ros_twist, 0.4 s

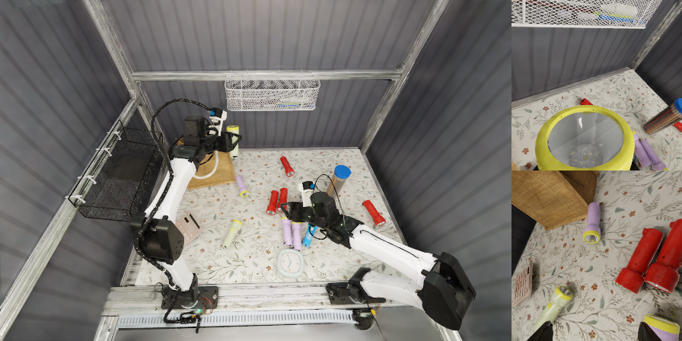R 279 -73 173, 62 59 -52, 28 -78 -56, 57. L 483 130 357, 65 -67 -36, -56 -75 35, 42. Camera -120 57 903, 62 -1 -78, -2 -100 -1

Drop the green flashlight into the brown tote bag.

right_twist: {linear: {x: -0.057, y: -0.049, z: -0.028}, angular: {x: -0.02, y: 0.25, z: -0.26}}
right_gripper: {position: 0.054}
left_twist: {linear: {x: 0.058, y: 0.100, z: 0.041}, angular: {x: 0.18, y: 0.05, z: 0.31}}
left_gripper: {position: 0.000}
